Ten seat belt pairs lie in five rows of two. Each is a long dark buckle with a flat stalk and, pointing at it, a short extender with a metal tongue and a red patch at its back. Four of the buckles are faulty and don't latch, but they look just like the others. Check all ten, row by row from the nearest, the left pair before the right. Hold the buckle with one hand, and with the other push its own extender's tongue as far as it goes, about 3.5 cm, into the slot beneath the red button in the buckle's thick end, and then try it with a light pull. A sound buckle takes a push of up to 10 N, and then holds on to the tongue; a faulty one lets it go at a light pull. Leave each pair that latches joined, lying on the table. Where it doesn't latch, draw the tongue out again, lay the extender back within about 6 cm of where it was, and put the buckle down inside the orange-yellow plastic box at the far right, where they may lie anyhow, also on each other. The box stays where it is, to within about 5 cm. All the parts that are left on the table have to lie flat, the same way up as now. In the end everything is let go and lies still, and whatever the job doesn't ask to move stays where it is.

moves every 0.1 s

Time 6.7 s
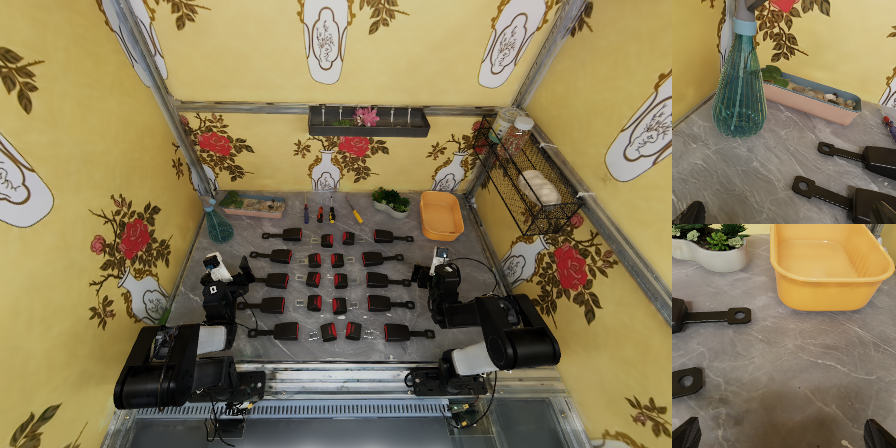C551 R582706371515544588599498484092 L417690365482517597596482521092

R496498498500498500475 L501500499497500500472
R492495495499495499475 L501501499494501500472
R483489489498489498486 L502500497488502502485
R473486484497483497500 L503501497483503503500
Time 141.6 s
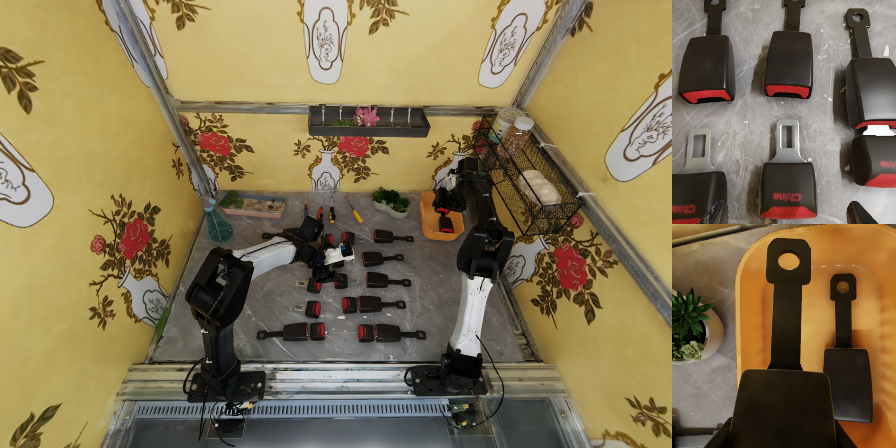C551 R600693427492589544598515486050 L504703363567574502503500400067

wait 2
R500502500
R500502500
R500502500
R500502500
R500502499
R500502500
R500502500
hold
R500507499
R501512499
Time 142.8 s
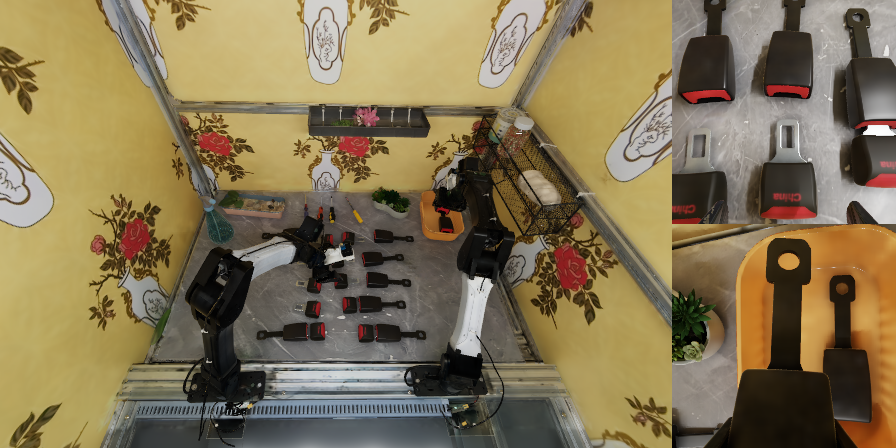C551 R600694427492590544598515485050 L504703363567574502503500400067

R501525499
R502531501
R501534504502498500490
R501533507504498499490
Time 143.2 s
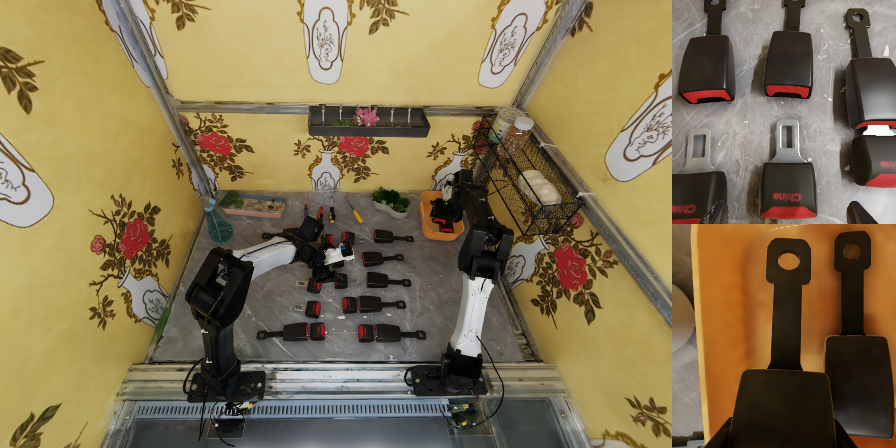C551 R600706424492592539597516484050 L504703363567574502503500400067

R501519510506498499490
R500519509505498499490
R499519509505497499490
R499519508504497499490
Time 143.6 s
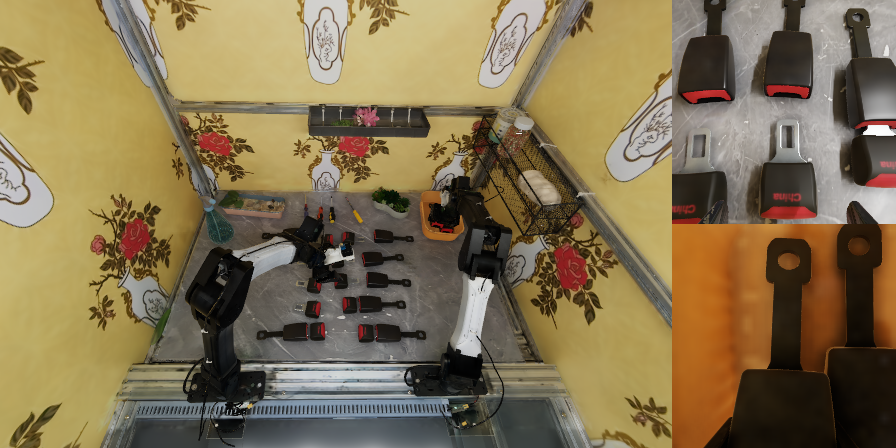C551 R600712426492590543598516485050 L504703363567574502503500400067

R499519505502497500490
R499519502
R499519499
R499519498498498500514
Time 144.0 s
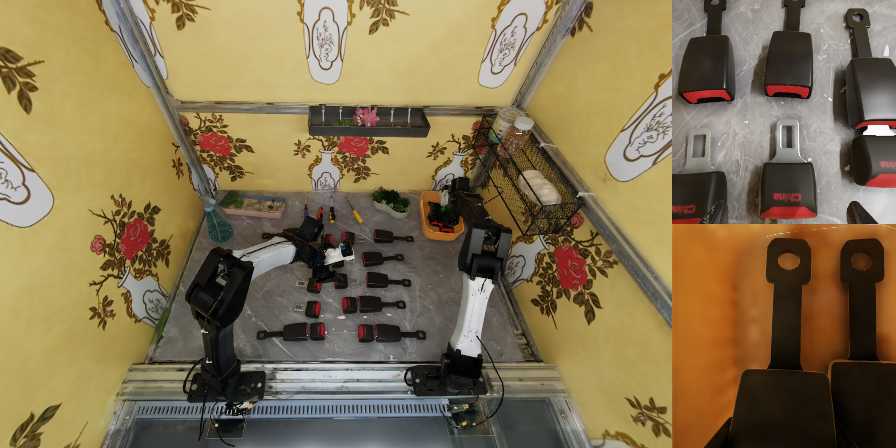C551 R600713427492589546598516486050 L504703363567574502503500400067

R499519497497499500509
R499519496497499500507
R500521493495499499500
R500520492495499499500
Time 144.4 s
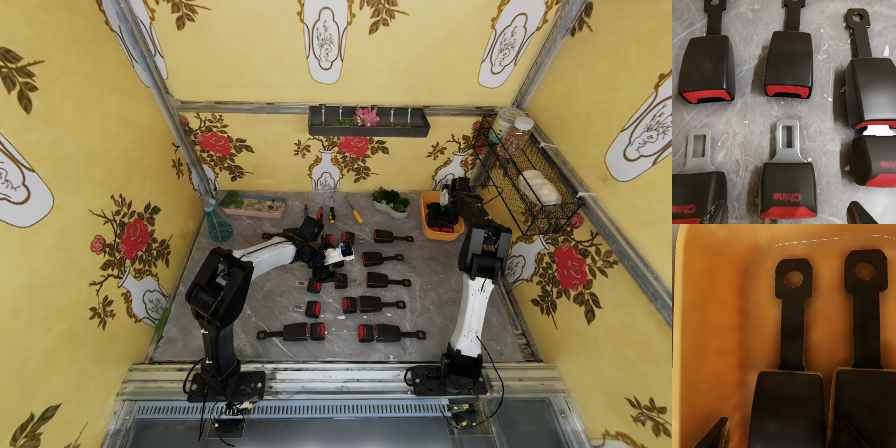C551 R600712429491587548598517488058 L504703363567574502503500400067

R500520492494499499500
R500519492495500500500
R499512492495500500500
R499505492495500500500
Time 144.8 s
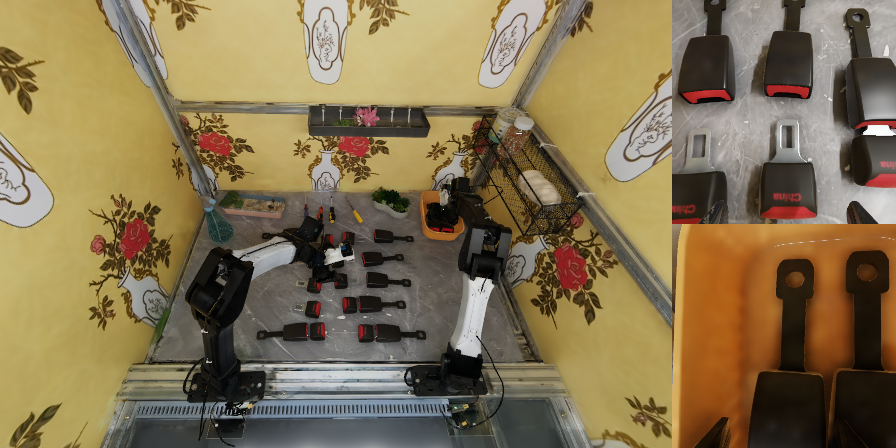C551 R600712429491587548598516489058 L504703363567574502503500400067

R499487492495501501500
R499469492495501501500
R498451493496500501500
R497438495499499501500
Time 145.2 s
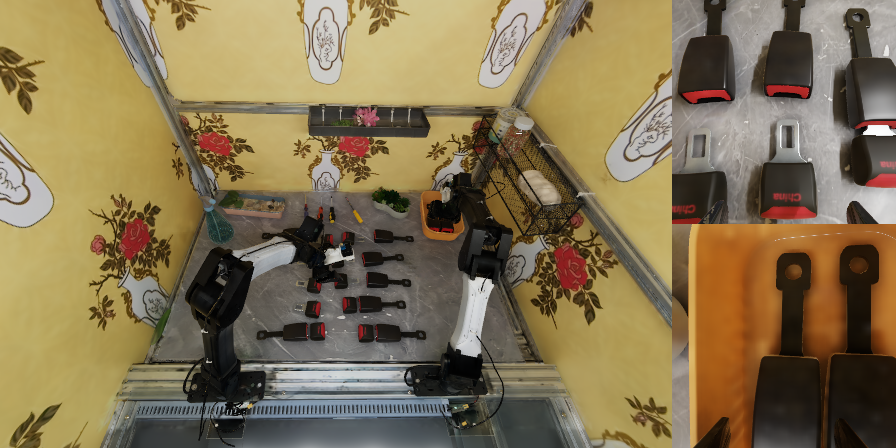C551 R600706427491589544598515488058 L504703363567574502503500400067

R489443489502493501505
R481454479503487502506
R471464469505480504500
R465460468510476505500
